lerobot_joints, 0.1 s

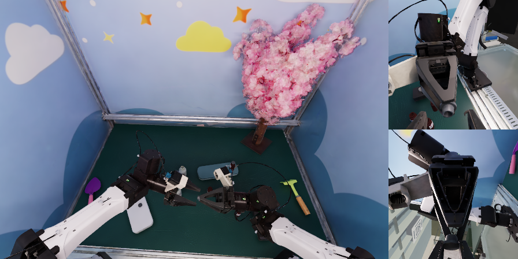R joints 34 65 23 55 -57 92, 176 -32 282, 3 99 12, 12 12 -99, 17. L joints -33 78 57 -9 71 34, 183 -4 283, -29 -94 -17, -95 30 -7, 45. Camera -56 -1 860, 68 0 -73, -1 -100 0
{"right_j1.pos": 33.5, "right_j2.pos": 64.7, "right_j3.pos": 23.0, "right_j4.pos": 54.6, "right_j5.pos": -56.7, "right_j6.pos": 92.5, "right_grip.pos": 19, "left_j1.pos": -32.5, "left_j2.pos": 78.1, "left_j3.pos": 56.5, "left_j4.pos": -9.5, "left_j5.pos": 71.4, "left_j6.pos": 34.0, "left_grip.pos": 49}

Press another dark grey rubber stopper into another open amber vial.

{"right_j1.pos": 31.2, "right_j2.pos": 63.4, "right_j3.pos": 22.5, "right_j4.pos": 52.9, "right_j5.pos": -58.1, "right_j6.pos": 93.4, "right_grip.pos": 0, "left_j1.pos": -25.1, "left_j2.pos": 79.6, "left_j3.pos": 61.6, "left_j4.pos": -29.8, "left_j5.pos": 76.5, "left_j6.pos": 51.6, "left_grip.pos": 50}
